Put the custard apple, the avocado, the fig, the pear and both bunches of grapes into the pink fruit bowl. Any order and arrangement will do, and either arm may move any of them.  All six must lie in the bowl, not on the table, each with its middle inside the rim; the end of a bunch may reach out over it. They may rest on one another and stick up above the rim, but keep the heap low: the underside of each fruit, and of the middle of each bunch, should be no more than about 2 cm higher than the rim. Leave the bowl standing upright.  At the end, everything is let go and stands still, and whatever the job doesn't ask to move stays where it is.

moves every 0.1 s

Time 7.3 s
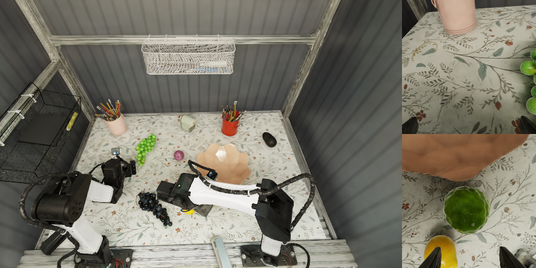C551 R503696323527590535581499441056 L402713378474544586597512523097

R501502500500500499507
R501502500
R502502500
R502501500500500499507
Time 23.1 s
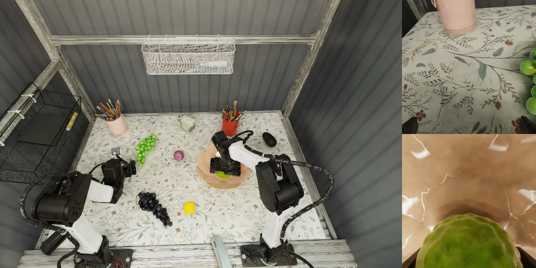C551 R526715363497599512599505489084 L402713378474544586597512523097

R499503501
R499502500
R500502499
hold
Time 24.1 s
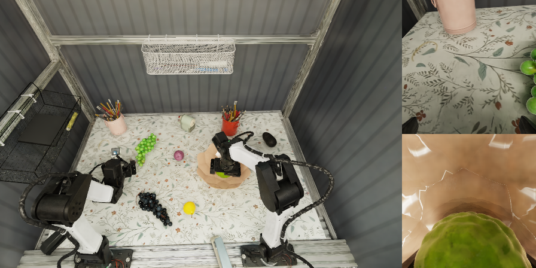C551 R526716362495599511599506489084 L402713378474544586597512523097

R502439499
R514425506503497501500
R527422509503495500500
R548444519502491499500
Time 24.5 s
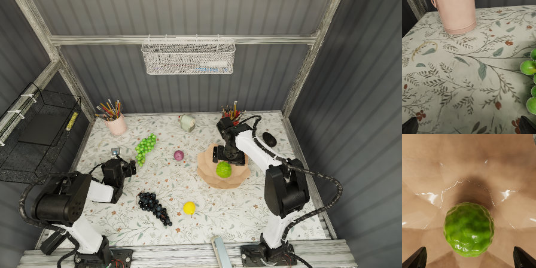C551 R527698367493599514599509491084 L402713378474544586597512523097

R560466525502487497500
R565486529502483497500
R562496535502479497500
R558501541503477497496
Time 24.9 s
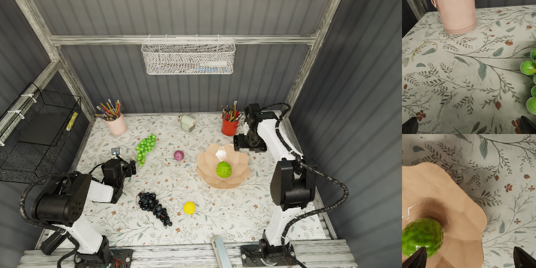C551 R552691379494598518600506500083 L402713378474544586597512523097

R556500544504476498500
R555500544505476498495
R555502543506477499500
R549506537505478499500
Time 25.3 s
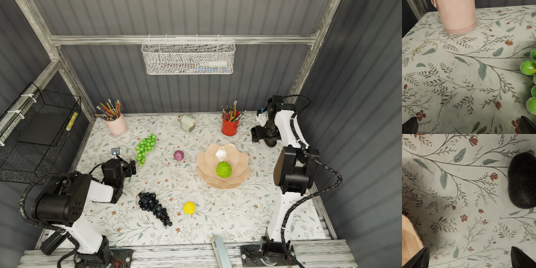C551 R573693395492597522598504517079 L402713378474544586597512523097

R544509533504480500500
R534511527503482500500
R528511524503484500500
R519510517502486501500
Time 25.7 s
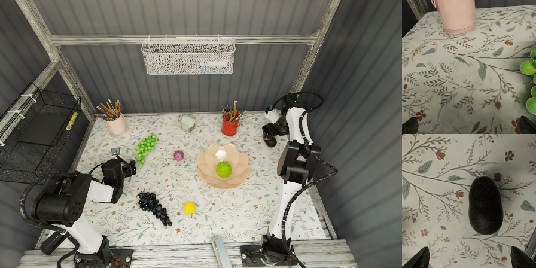C551 R587698405490597524595502531079 L402713378474544586597512523097

R515508514502489501500
R506503507501492501500
R500499502500495502500
R495497500500497502500
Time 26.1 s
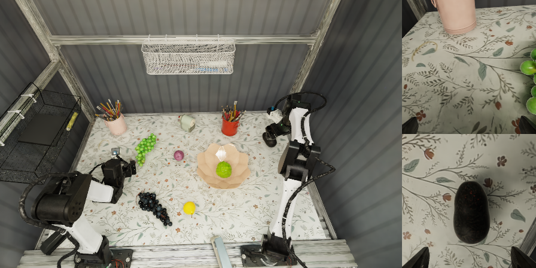C551 R591700407489596524593501538079 L402713378474544586597512523097

R494496501
R495497500
R495497500
R496498501
